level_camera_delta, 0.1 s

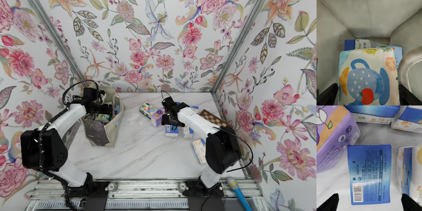R 93 675 407, 4 95 31, 99 -1 -10, 94. L -369 641 496, -1 84 54, 100 5 -7, 94. Camera 793, 0 77 64, 100 0 0

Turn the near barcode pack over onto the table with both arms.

R500500500500500500501 L501494503501501500501
